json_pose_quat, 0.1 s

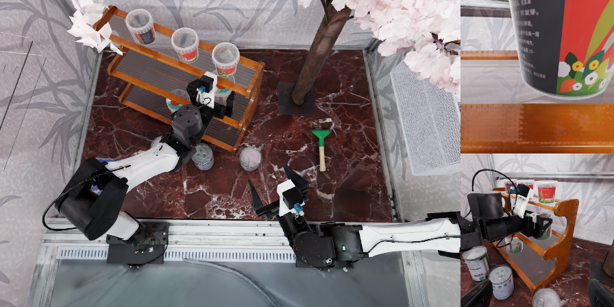R 139 -94 278, 90 42 -6, 42 -91 1, 92. L 426 35 232, 91 -40 -4, -40 -91 0, 93. Camera 20 -3 855, 29 1 -96, 1 -100 0
{"right": {"position": [0.139, -0.094, 0.278], "rotation": [0.145, -0.710, -0.161, -0.670], "gripper": 0.092}, "left": {"position": [0.426, 0.035, 0.232], "rotation": [0.145, 0.705, -0.148, 0.679], "gripper": 0.093}}

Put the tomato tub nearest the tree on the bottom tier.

{"right": {"gripper": 0.093}, "left": {"position": [0.428, 0.033, 0.216], "rotation": [0.139, 0.716, -0.155, 0.666]}}
